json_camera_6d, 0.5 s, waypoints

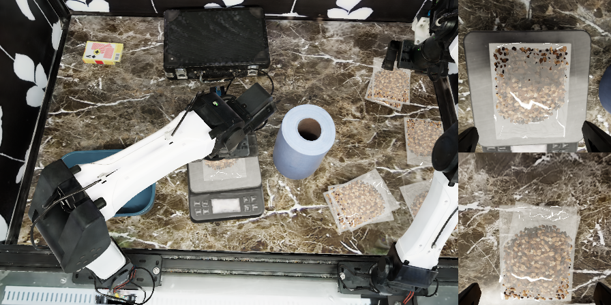R 450 -220 842, 4 3 100, 99 16 -5, 93. L -16 -13 739, -4 10 99, 99 -9 5, 94. Camera 821, 1 -35 -94
{"right": {"position": [0.450, -0.220, 0.842], "rotation": [0.164, -0.986, 0.022, 0.986, 0.163, -0.046], "gripper": 0.093}, "left": {"position": [-0.016, -0.013, 0.739], "rotation": [-0.099, -0.990, 0.097, 0.994, -0.095, 0.047], "gripper": 0.094}}

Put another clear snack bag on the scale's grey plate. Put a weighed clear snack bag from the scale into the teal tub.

{"right": {"position": [0.454, -0.214, 0.899], "rotation": [0.168, -0.986, -0.014, 0.984, 0.169, -0.053], "gripper": 0.095}, "left": {"position": [-0.008, -0.005, 0.793], "rotation": [-0.101, -0.992, 0.080, 0.995, -0.099, 0.022], "gripper": 0.095}}
